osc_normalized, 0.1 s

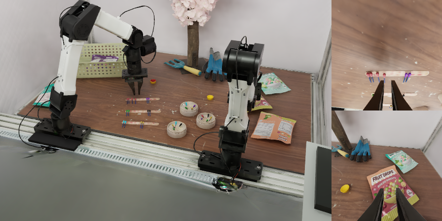R 355 -305 108, 95 3 -32, 5 -100 7, 25. L 295 134 38, -4 -6 -100, 38 -93 4, 15. Camera -916 -390 828, 79 26 -56, 31 -95 0

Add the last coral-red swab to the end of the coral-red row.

[-0.049, 0.077, 0.002, -0.038, 0.058, 0.125, 0.70, -0.039, 0.124, 0.079, 0.003, -0.034, -0.039, 0.66]
